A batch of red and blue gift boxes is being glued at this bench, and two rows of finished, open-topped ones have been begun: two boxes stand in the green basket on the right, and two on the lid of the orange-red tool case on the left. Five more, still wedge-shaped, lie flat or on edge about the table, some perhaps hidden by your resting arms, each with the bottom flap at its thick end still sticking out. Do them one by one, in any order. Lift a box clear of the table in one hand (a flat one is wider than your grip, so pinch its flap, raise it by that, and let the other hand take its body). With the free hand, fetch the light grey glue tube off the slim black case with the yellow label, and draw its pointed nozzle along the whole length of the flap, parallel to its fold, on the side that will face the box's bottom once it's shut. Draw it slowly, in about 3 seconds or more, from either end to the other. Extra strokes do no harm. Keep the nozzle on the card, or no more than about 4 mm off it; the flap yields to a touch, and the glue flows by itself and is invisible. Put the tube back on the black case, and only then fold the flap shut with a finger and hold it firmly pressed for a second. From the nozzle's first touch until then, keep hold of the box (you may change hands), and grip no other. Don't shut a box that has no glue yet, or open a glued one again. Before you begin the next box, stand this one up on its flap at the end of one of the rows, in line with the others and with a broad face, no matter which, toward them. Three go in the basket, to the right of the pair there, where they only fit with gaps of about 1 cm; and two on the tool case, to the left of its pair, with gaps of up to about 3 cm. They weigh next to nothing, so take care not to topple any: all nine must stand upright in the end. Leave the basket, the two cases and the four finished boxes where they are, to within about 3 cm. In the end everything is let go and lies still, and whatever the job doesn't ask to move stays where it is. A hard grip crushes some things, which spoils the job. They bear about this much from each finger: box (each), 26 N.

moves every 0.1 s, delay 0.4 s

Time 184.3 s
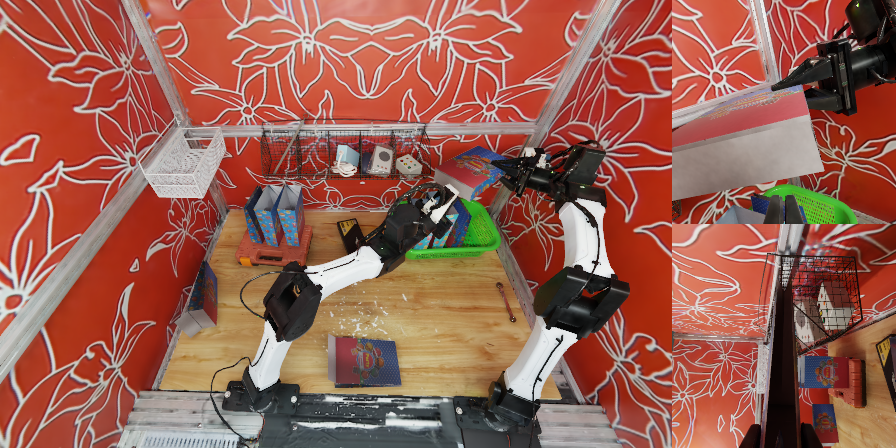C548 R607618415424510564514599501024 L577627390579485559561521423000

L493486489501501497500
L493486489501501497500
L493486489501501497500
R499502500 L493486490501501497500
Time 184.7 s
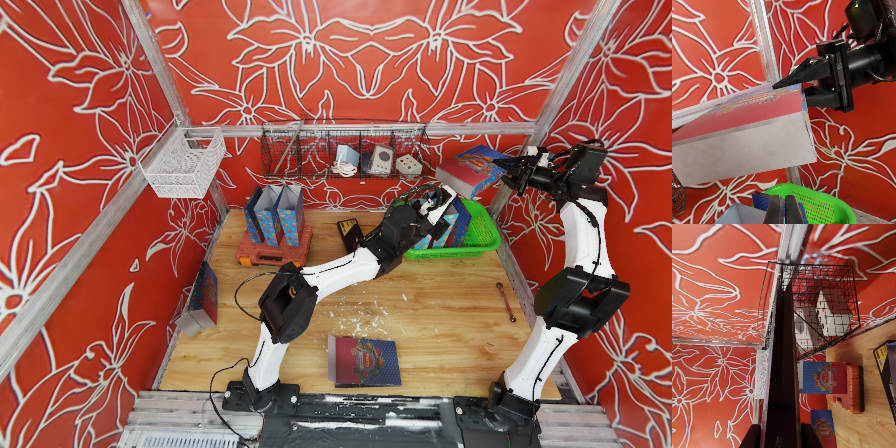C548 R608617416426510566515599502024 L575626388579485559561521423000

R500502500 L494486491501501497500
R500503500 L496489494
R499502500 L500497496
R499502500 L502504498
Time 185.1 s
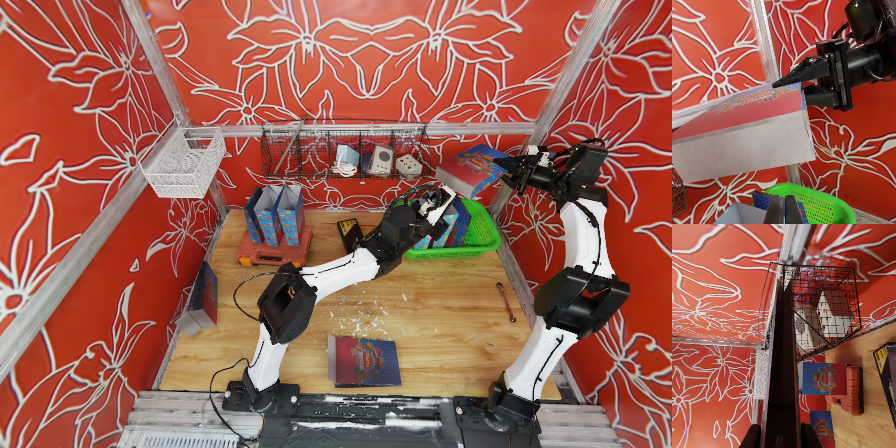C548 R608617416426510566516599503024 L574626388579484559561521423000

L503507499
L503506500
L502503501
L502503501
